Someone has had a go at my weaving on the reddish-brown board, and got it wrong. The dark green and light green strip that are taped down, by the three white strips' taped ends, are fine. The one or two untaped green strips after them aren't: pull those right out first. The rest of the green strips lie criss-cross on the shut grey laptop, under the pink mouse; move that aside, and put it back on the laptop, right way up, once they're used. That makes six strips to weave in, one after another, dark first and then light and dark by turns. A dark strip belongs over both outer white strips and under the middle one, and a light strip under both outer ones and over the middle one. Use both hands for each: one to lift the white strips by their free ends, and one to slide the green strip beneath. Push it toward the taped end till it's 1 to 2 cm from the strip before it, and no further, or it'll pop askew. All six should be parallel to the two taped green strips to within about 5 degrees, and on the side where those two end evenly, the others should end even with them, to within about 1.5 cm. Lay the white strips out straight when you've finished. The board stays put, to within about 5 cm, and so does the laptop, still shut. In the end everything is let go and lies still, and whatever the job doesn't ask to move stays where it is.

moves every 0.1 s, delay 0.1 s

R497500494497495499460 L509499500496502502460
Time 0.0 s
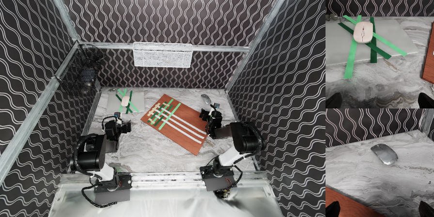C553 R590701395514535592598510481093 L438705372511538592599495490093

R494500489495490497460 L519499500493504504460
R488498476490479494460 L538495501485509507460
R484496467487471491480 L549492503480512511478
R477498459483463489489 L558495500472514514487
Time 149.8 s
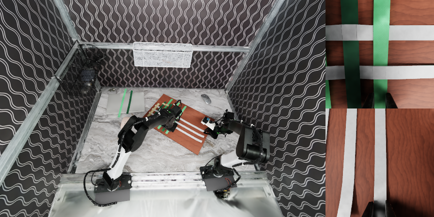C553 R581717360453583530555501583014 L519719366514596523584500446014

hold
hold
hold
hold
hold
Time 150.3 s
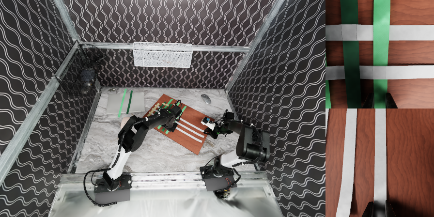C553 R581718360452583530555501584014 L519719366514596523584500446014

hold
hold
hold
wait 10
R500500500500500500521 L500499500501500500514
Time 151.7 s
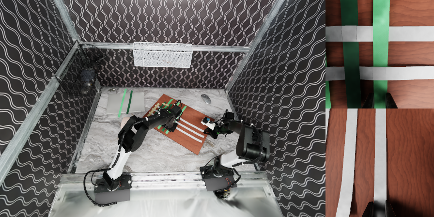C553 R581717360452582530554501584014 L519719366514596523584500446014

R500500500500500500521 L500499500501500500510
R500500500500500500513 L500499500500500500506
hold
L498500498
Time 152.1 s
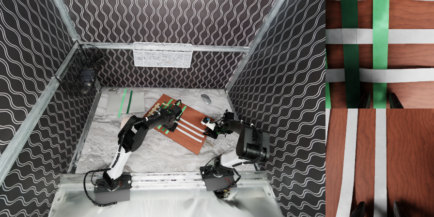C553 R581717360452582530554501584034 L519718367515596524584500446024

L499500498
L499500498
L498490499
L498481499
R500492500 L493473503500498500500
R500485500 L490465508501497499500
R497480496 L474467517501494498500
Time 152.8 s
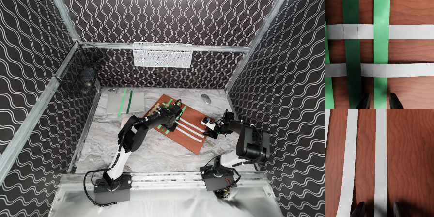C553 R581717360451582529554502584034 L518717366513597521585501447024

R494477494 L459468527502491498500
R488482486 L442469537503488498500
R483489479 L432473541502487498500
R483502477 L427478540501487499500
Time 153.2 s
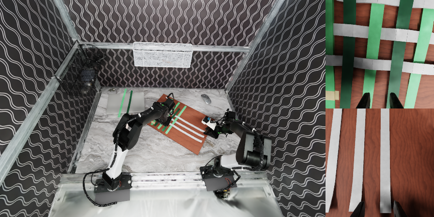C553 R579712358452582532554499584034 L505712374511597523590500457024

R487511480 L427481539501487499500
R494514490498502499500 L428483538501488499500
R499514498 L431482539502488499500
R502510504502502498500 L432485543502489499500
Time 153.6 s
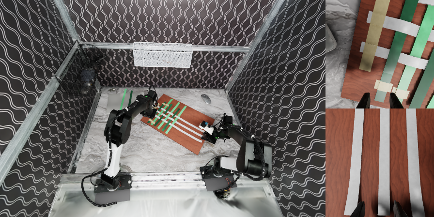C553 R575715350450582528553503585034 L479710386506597523597500474024

R503509505502502498500 L432492544501489499500
R502507504501502498500 L435505539499489500500
R502504504 L437513533497489500500
R502502503 L448512527497492500500
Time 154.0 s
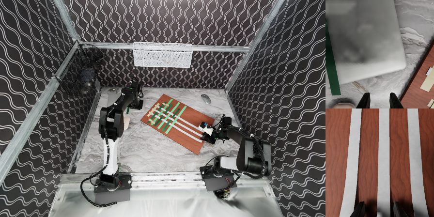C553 R575717351450582529553502585034 L456708401503596527599500490024

R502502502 L457507524499493500500
R502502501 L470503518499496500500
R502502501 L479501512499497499500
R501502500 L489500506
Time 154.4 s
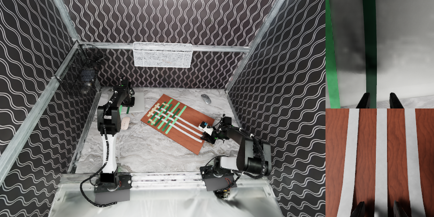C553 R575717352451582530554502584034 L441711408500597526600501499024

L495500501
L498499500
L499499501
L498499502
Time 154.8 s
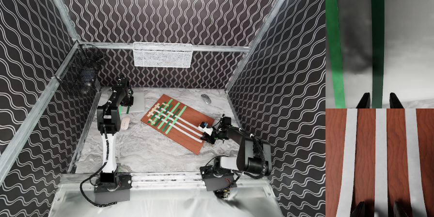C553 R575718351452582530555502584034 L439711409500597525600500500024

L498499502
L498500501
hold
hold
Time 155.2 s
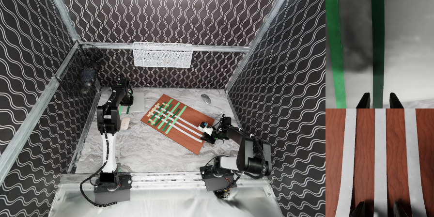C553 R575718351452583530555501584034 L439711409501597525600499500024

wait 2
L500508500501501500500
L499516500502501500500
L499520500
L499517501
L499508506505501500500
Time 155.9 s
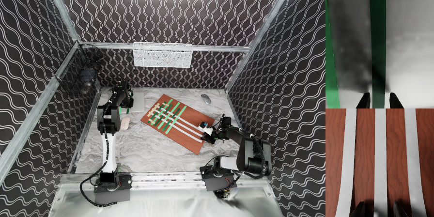C553 R575718351452583530555501584034 L439716407501597523600499499024

L500507506505501500500
L500504504503500500500
L500504503
L500504503
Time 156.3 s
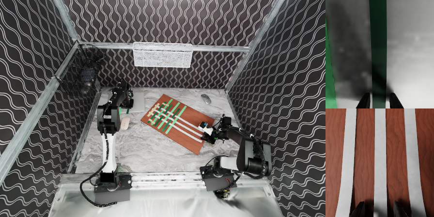C553 R575718352452582530555501584034 L439718408501597525600500498024

L500504503
L500504503
L499504503
L500504503
L500504503
L500503503502500500485
L500502503502500500485
L501502503502500500492
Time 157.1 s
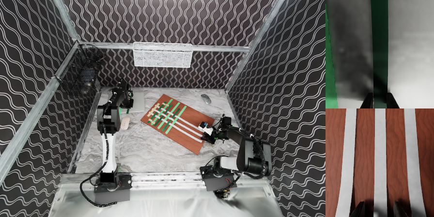C553 R575718352452582530555501584034 L438718409501597525600500499016

L501502501501500500495
L501502501501500500495
L501502501501500500495
L501502501
L501502501
L501502501
L501502501
R500500500500500500476 L501494501504500500490
R500500500500500500476 L502487500506500500490
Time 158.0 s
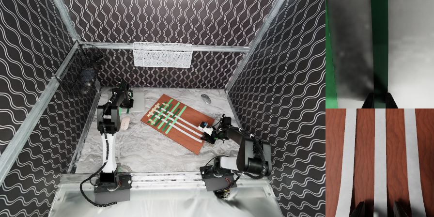C553 R575718352452582530555501584029 L438718409501597526600500499014

R500500501500500500487 L502471500511500500504
L503457500515500499500
L507446496518501499500
L512437498522501499490
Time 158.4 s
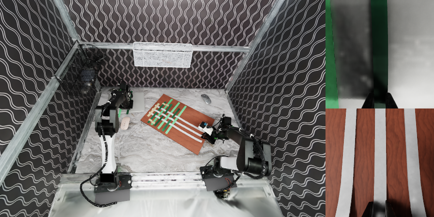C553 R575718352452582530555501584014 L438716406501595531600500499014

R500500500500500500506 L522443492519503499490
L530455484514505499504
L541470471509507499500
L545481460506507500500
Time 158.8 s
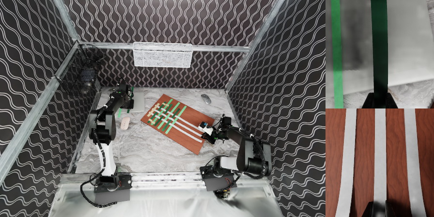C553 R575718352452582530555501584014 L444705401503590543600500494014

L547484453505507499490
L548482453506507499490
L547480454507506499504
L547480455507505499500
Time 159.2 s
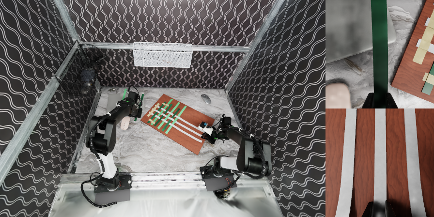C553 R575718352452582530555501584014 L461705384509591541598499481014

L547483454506505499500
L546485453506504499490
L544487452505504499490
L544487452505504499504
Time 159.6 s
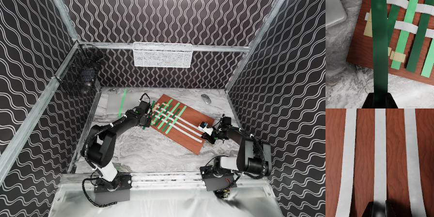C553 R575718352452582530555501584014 L479705367514590541595499470014

L544487453505503499500
L543488452505503499500
L542490451505502499490
L541491451504502498490
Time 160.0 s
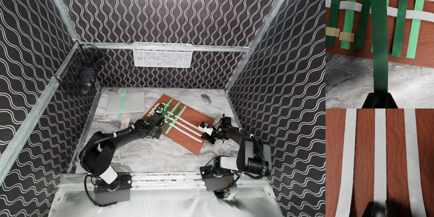C553 R575718352452582530555501584014 L497705349519590540591500458014

L538494452503501499504
L535496453503501499500
L532501455501500501500
L530505456500500502490
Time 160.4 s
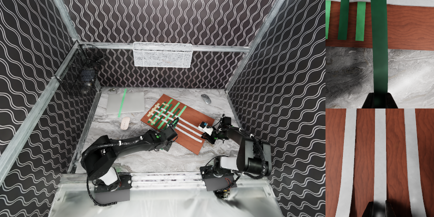C553 R575718352452582530555501584014 L512705332524589539586499449014

R500489501 L527506462500500502490
R499478503 L525502467500499501504
R496463506 L519498478501498500500
R493454506 L514496486502497500500
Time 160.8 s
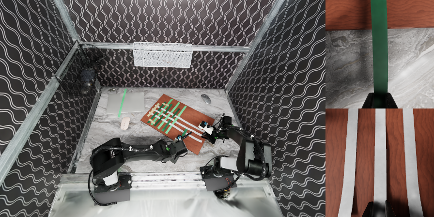C553 R575715352452582530554501584014 L522710317525591534583499444014

R494460505 L506494495503496501490
R496469503498502500500 L502493501503496501490
R499484501497503500500 L500491504503496500504
R501492500497503499500 L499491504503497500500
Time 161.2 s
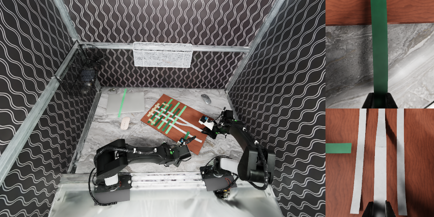C553 R572703354451581531552499585014 L525711314524591534583499444014

R502497499498503499500 L499491504503497500500
R502497500 L499491504503497501490
R503496501 L500492503503498500490
R502497500 L500494502502499500504
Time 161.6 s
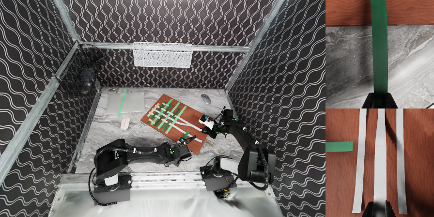C553 R572702354451582530553501585014 L525710315523591535584500446014

R502497501 L499497500
R502498501 L499498500
R501498501 L500498500500500500490
L501497500
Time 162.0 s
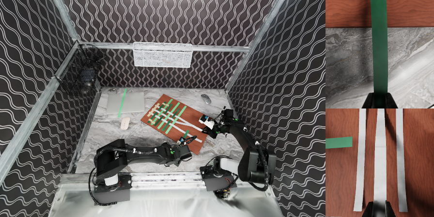C553 R572702354452582530554501584014 L524709315522590537584501446014

L502497500500500499504
L502498500
hold
L501499500500500499490
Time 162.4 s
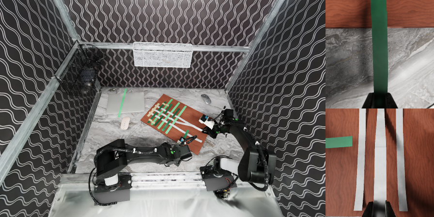C553 R572702354452582530554501584014 L525709315522590537584501446014

hold
L501499500500500499504
hold
hold
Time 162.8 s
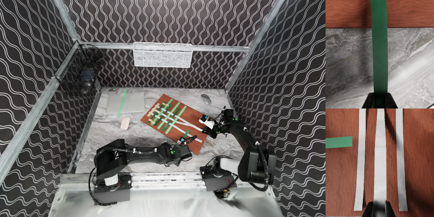C553 R572702354452582530554501584014 L525709315522590537584501446014

L501499500500500499490
hold
L501499500500500499504
hold
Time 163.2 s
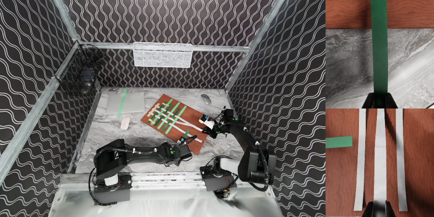C553 R572702354452582530554501584014 L525709315523590537584501446014

hold
L499501499500500500490
L499502499
L499502499500501501504
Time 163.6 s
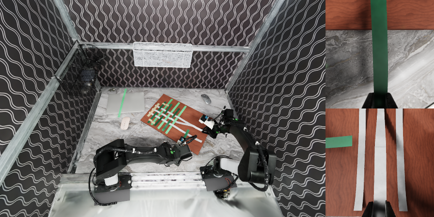C553 R572702354452582530554501584014 L525708315523590537584500446014

L498502499
L498502500
L498502500500500501490
L499509502497501503490
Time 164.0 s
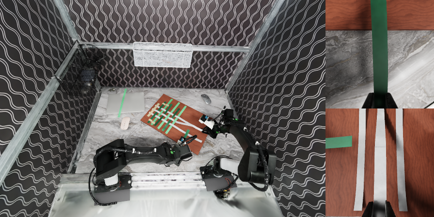C553 R572702354452582530554501584014 L525708315524590537584500446014

L501516505495501504504
L504523507493502506500
L507529510491503507500
L515522518493503505490
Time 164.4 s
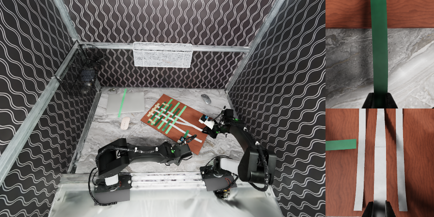C553 R572702354452582530554501584014 L525712316521592534584501446014

L520513524495503503490
L525506530497502502504
L526504534497502502500
L525506535497502503500
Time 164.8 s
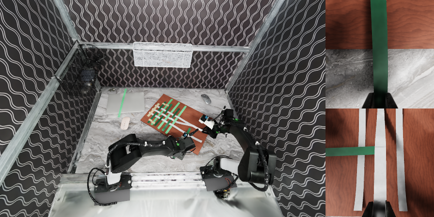C553 R572702354452582530554501584014 L532714325520593531584500446014

L522508535497503504490
L517510531495503505490
L513510528493503507504
L499511525493502507500
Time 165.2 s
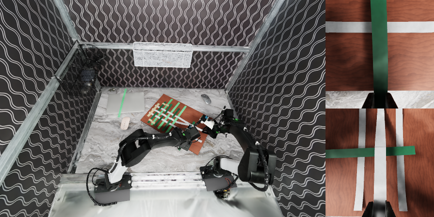C553 R572702354452582530554501584014 L540713337521593531584499446014

L486513522493501507500
L472515520493501507490
L470514520493501506490
L470514520494501505504
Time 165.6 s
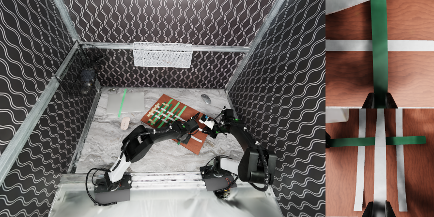C553 R572701354452582530554501584014 L538713346518594528585500448014

L470513518495502504500
L471511517495502503500
L473507518496503501490
L481502519497503500490
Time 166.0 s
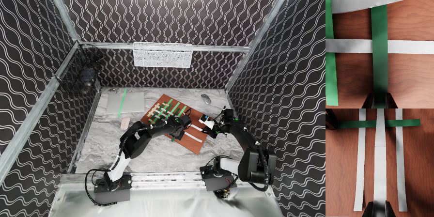C553 R572701354452582530554501584014 L527717353513596525586502449014

L488499519498504499504
L500498517499504498500
L508498516499504498500
L513499516499504498490
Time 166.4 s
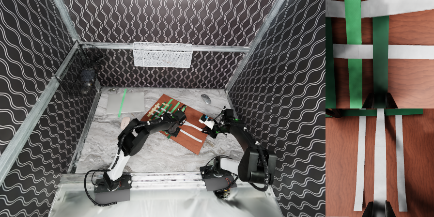C553 R572701354452582530554501584014 L523717358513596524585501448014

L512505515498503500490
L504513508496503502504
L499514503496502503500
L496513500496501503500
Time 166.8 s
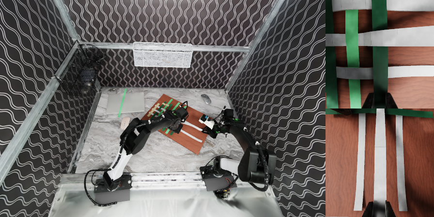C553 R572701354452582530554501584014 L527715363516595526584500446014

L497511500496501502490
L498511501496501502490
L498510501496501501504
L498509501497500501500
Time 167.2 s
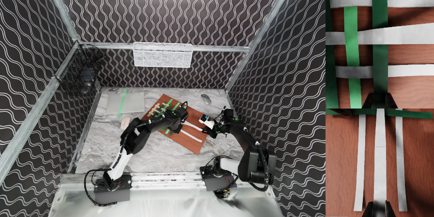C553 R572701354452582530554501584014 L527716362515596524584501445014

L498506500
L500502499499500500490
hold
L501500500500500500504
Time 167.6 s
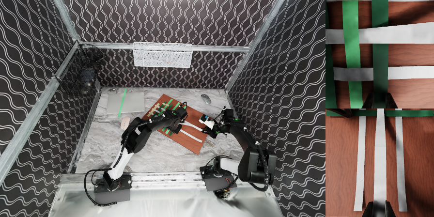C553 R572701354452582530554501584014 L526718363514596522584500445014

hold
hold
L500500500500500500490
hold
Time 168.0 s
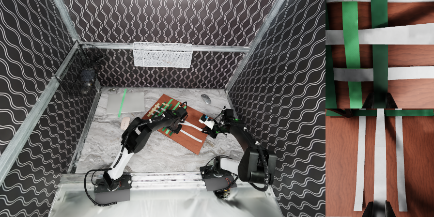C553 R572701354452582530554501584014 L526717363514596522584500445014

L500500500500500500504
hold
hold
L500500500500500500490
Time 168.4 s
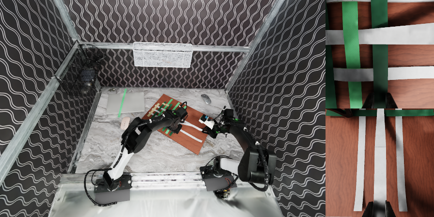C553 R572701354452582530554501584014 L526717363514596522584500445014

hold
L500500500500500500504
R502508499
R504515497
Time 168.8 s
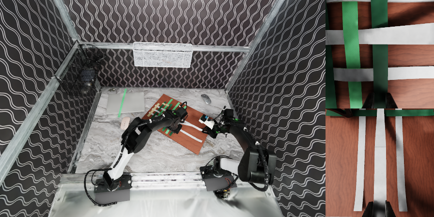C553 R572701354452582530554501584014 L526717363514596522584500445014

R506525495 L500500500500500500490
R506535492
R505536492 L500500500500500500504
R503533494
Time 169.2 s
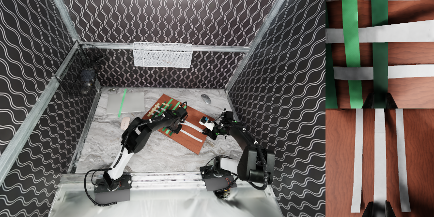C553 R574707353453583531555500583014 L526717363514596522584500445014

R501527496 L501501500
R500523496 L501502499500501500490
R500519496 L501502499
R500516496 L501501499500501500504
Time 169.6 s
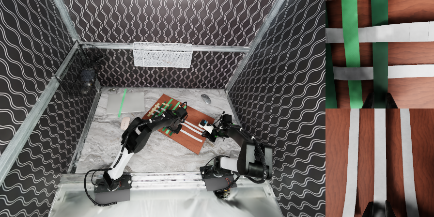C553 R575714353453583531555500584014 L526718363514596522584500445014

R499512496
R498510495
R497508494498499502500 L501501500500501500490
R497508493497499502500
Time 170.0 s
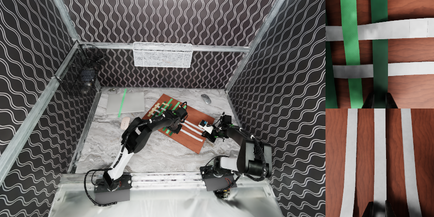C553 R575715354454583532555498584014 L526718363514596522583500445014

R497509492497499503500 L501501500500500500504
R497509492497499503500
R497507492497499503500
R496504494498498502500 L501499500501500499490
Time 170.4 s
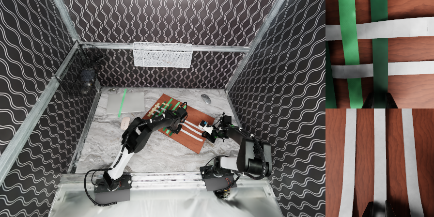C553 R576717353454583532555498584014 L526718363514597522583500445014

R495502494498498502500
R495502494498499502500 L500499500501500499504
R496501494498499502500
R496501494497499502500
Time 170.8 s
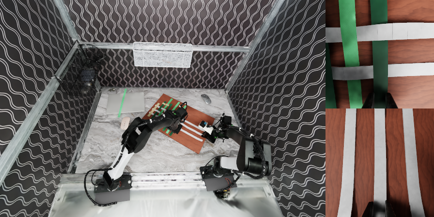C553 R576717354454583532555498584014 L526718363515596523583500445014

R497500495498499502500 L499500499500500500490
R497500495 L499499499
R497501495 L499498499500500500504
R497501495 L499498499
